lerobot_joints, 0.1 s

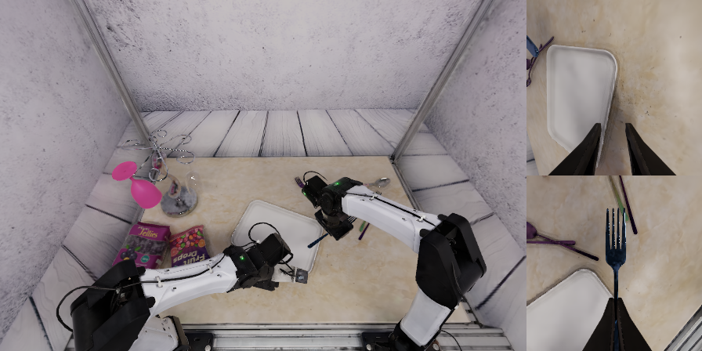R joints 33 105 81 -67 17 90, 307 -168 110, 15 -26 -95, -85 -52 1, 5. L joints -57 85 45 -22 -2 48, 194 27 75, 30 -37 -88, -91 17 -39, 30. Camera -60 63 800, 66 0 -75, 0 -100 -1
{"right_j1.pos": 32.7, "right_j2.pos": 105.0, "right_j3.pos": 80.9, "right_j4.pos": -67.1, "right_j5.pos": 17.4, "right_j6.pos": 90.3, "right_grip.pos": 5, "left_j1.pos": -56.6, "left_j2.pos": 84.9, "left_j3.pos": 45.4, "left_j4.pos": -22.2, "left_j5.pos": -2.5, "left_j6.pos": 48.0, "left_grip.pos": 32}

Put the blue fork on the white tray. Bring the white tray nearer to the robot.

{"right_j1.pos": 32.7, "right_j2.pos": 105.0, "right_j3.pos": 80.9, "right_j4.pos": -67.1, "right_j5.pos": 17.4, "right_j6.pos": 90.3, "right_grip.pos": 0, "left_j1.pos": -54.6, "left_j2.pos": 88.0, "left_j3.pos": 49.1, "left_j4.pos": -28.4, "left_j5.pos": -3.9, "left_j6.pos": 38.4, "left_grip.pos": 41}
